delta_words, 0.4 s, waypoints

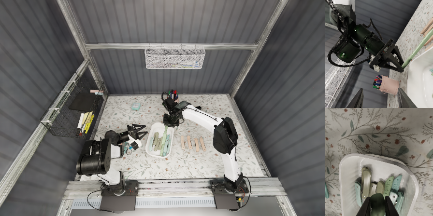R 28 760 483, -30 94 17, 95 31 -6, 18. L -108 682 399, 93 -6 35, 17 94 -31, 44. Camera 880, 0 77 64, 100 0 0

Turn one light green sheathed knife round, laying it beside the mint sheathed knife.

R left 2 up 42 away 4 tipnear 5 ccw 5 tipleft 24 close 18 L right 0 open 1
